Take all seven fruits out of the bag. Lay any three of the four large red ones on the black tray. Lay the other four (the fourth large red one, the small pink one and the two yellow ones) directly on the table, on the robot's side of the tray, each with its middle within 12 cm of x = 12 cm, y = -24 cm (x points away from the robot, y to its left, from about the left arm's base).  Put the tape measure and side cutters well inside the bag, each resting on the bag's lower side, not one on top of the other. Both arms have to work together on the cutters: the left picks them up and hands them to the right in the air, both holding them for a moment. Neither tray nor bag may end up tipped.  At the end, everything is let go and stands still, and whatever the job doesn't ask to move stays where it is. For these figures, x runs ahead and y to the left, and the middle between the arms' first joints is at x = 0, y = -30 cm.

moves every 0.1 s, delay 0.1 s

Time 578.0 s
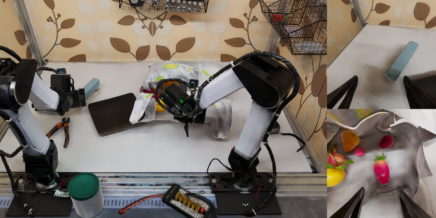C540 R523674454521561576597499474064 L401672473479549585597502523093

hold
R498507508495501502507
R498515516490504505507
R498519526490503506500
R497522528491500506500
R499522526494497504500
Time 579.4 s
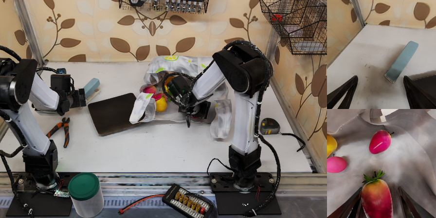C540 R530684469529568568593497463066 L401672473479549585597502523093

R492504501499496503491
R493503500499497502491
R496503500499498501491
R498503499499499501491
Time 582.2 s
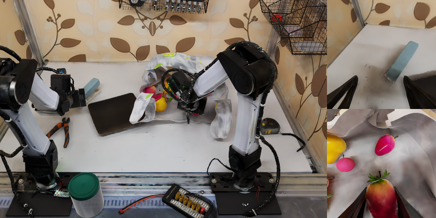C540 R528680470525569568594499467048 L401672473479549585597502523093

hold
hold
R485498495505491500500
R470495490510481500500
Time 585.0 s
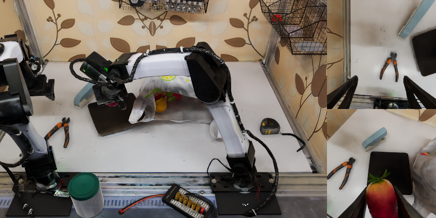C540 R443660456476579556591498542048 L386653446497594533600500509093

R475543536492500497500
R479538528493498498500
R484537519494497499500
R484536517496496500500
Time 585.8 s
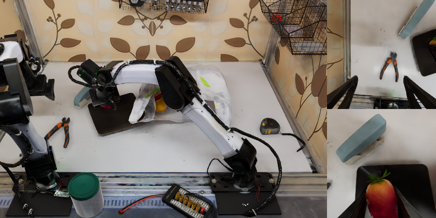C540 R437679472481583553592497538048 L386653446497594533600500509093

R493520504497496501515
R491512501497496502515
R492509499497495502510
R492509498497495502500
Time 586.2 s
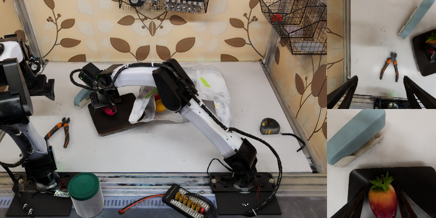C540 R437682473481583552592497538062 L386653446497594533600500509093

R492509498497496502500
R492509498497496502500
R494509499498497501500
R496509499498497500500
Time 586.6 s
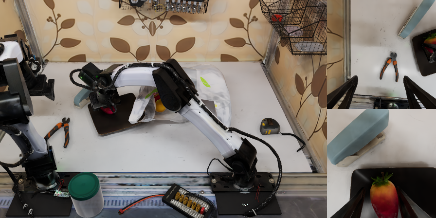C540 R435683473479583551591499540062 L386653446497594533600500509093

R498506499
R499502500
R499498501
R500498501
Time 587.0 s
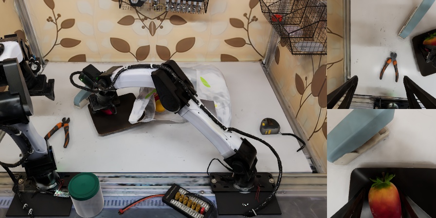C540 R435685472478584549591500542062 L386653446497594533600500509093

hold
R502501500
R502501500
R502501500
R502501500
R502501500
R502501500
R502501500
R502501500
R501501499
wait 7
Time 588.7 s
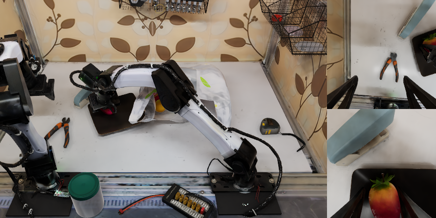C540 R435684472478584549591499542062 L386653446497594533600500509093

R506491490500502498500
R512482480499503496500
R517467473500502497500
R516449466502501500500
R516434456505498504500
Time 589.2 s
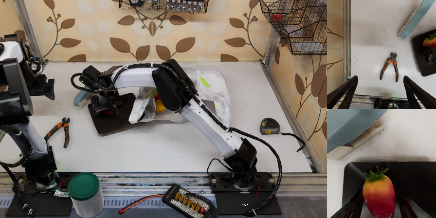C540 R440684467485587547591494541062 L386653446497594533600500509093

R514425451509496509500
R520425442510495510500
R523428438510494511500
R529435438510494511500
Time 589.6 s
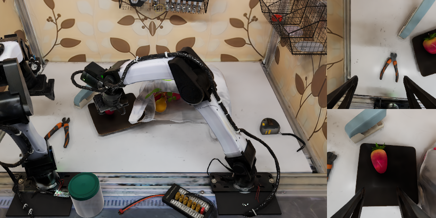C540 R448665449479583551588493547062 L386653446497594533600500509093

R535441439510494511500
R551457449510495511500
R564471458509497510500
R574483469509499510500
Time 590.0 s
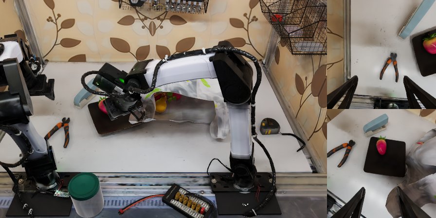C540 R469653428470578555584494554062 L386653446497594533600500509093

R575487475510501511500
R568498484512506515495
R562508492514511518495
R547527505516518519491
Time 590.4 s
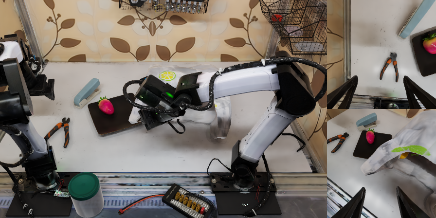C540 R494657422466568564586496551057 L386653446497594533600500509093

R535540515517523520491
R523543520516522518491
R517539521515520517491
R504521528512513515491
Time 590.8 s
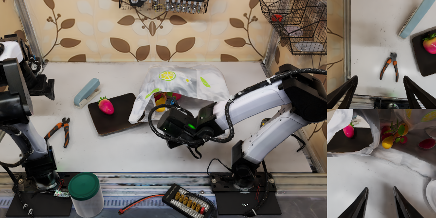C540 R505675425476559577593492536045 L386653446497594533600500509093

R495508535508507512491
R485492543506502511491
R477487543503495508491
R472486540500482505527
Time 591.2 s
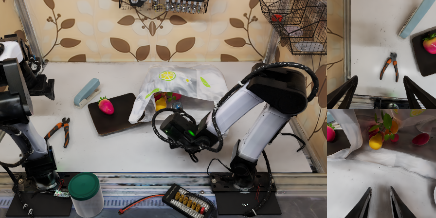C540 R508680436482555582597494525032 L386653446497594533600500509093

R468483541498471504530
R470482541497465504517
R472483539496462503500
R476483532498469504500
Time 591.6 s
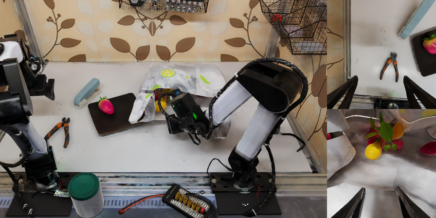C540 R507679452470561573591497541061 L386653446497594533600500509093

R480481525501478505500
R482486510502484504500
R485490502501488503500
R487491499501491503500
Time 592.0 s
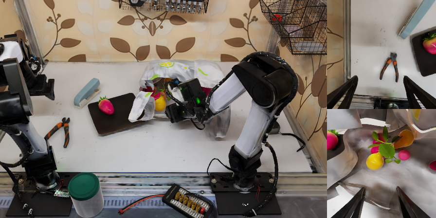C540 R504677458459562567585499553061 L386653446497594533600500509093

R490490501502494503500
R490489502502496504500
R491489502503497504500
R492490503503497504500
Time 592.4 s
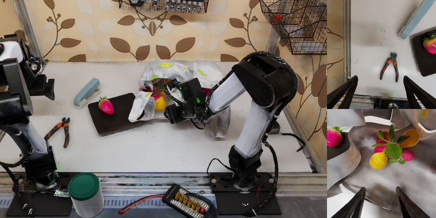C540 R503677458456562565583500556061 L386653446497594533600500509093

R495492502502498503500
R496492503502499503500
R498493503
R499494502
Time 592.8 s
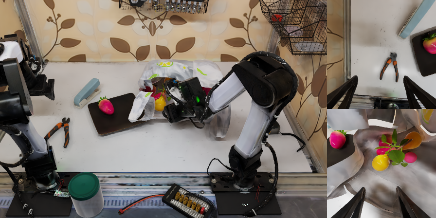C540 R502676458454561565582501558061 L386653446497594533600500509093

R500496501
R500497501
R500498501
hold
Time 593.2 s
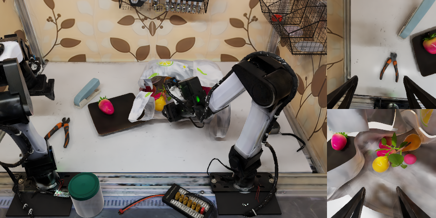C540 R502675458453560565582501558061 L386653446497594533600500509093

hold
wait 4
R493504508499496498509
R486509517497492497509
R481515525496491496505
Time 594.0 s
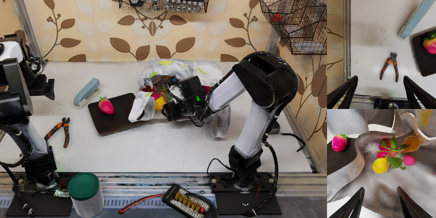C540 R500673461452559565581501559070 L386653446497594533600500509093

R481523525495491495500
R481526521496493496500
R480524520497495497500
R484523514497497497500
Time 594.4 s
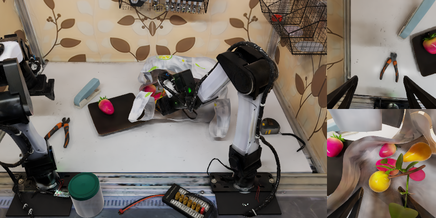C540 R493679472450562561578501563070 L386653446497594533600500509093

R488523510496498497500
R494519503497498497500
R497516499497498497500
R499513496498498498495
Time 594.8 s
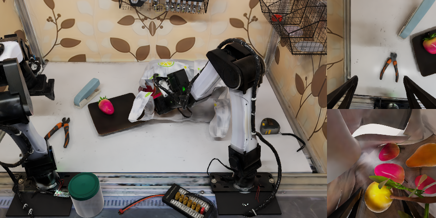C540 R491681474451563560578501563070 L386653446497594533600500509093

R499511496498498498495
R499511496498498498491
R499512496497498498491
R500511496498499498491
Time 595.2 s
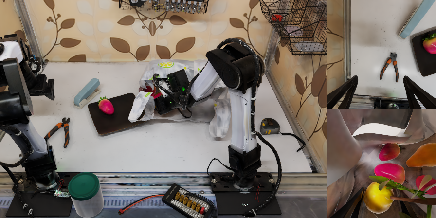C540 R491683474451564559577501563057 L386653446497594533600500509093

R500508497498499498491
R500503498499500499491
R500502499499500499491
R500502499499500499491
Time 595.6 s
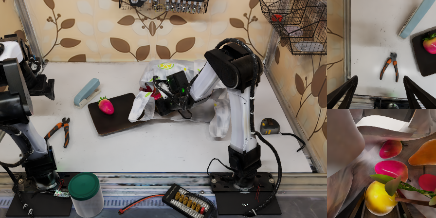C540 R491684474451564559577501564053 L386653446497594533600500509093

R501502499499500499495
R501502499499500499495
R501496498499500499495
R501490497499500499506
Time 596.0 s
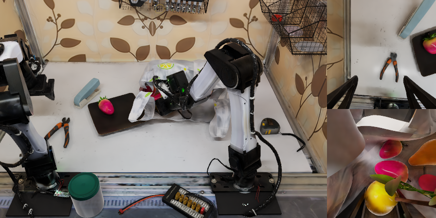C540 R491684474451565558577501564052 L386653446497594533600500509093

R501487498
R501485499
R500486499
R500486500
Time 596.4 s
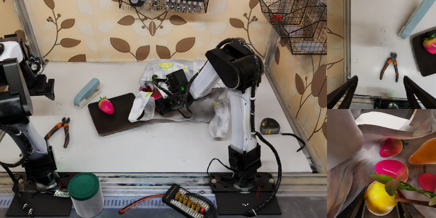C540 R491683474452567557577501564052 L386653446497594533600500509093

R499487501503500502500
R499486501503500502500
R499486502503500502500
R499486502503500502500
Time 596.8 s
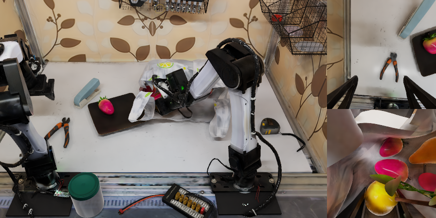C540 R491683473452567557577501564052 L386653446497594533600500509093

R499488501503500502500
R499492501
R500497500
hold
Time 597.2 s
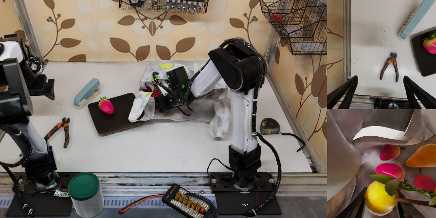C540 R491680474451565558577501564052 L386653446497594533600500509093

hold
hold
R513498492504511503500
R527496485508522506500
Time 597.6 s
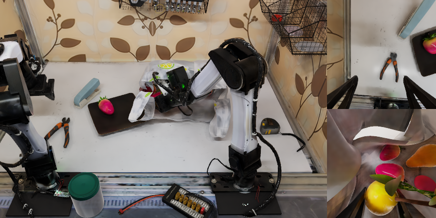C540 R492680474451565559577501563052 L386653446497594533600500509093

R537494472510530507500
R540490471512534508500
R535489467511531507500
R531492462508528505500
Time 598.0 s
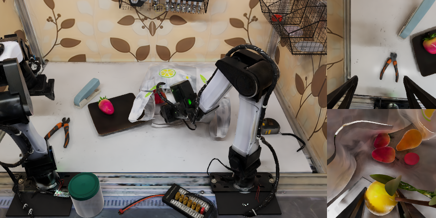C540 R501680460465558573590498544052 L386653446497594533600500509093

R525498455504521501500
R522504450500515497500
R522508440495503494500
R522511432492494491500
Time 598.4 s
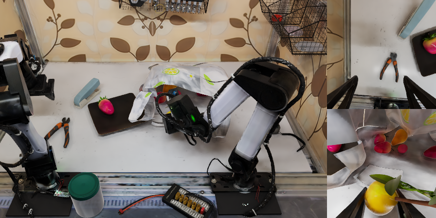C540 R502676443468554578592500539052 L386653446497594533600500509093

R509510436490481489500
R494511443489472488500
R483513454489470487500
R473510457490467488500
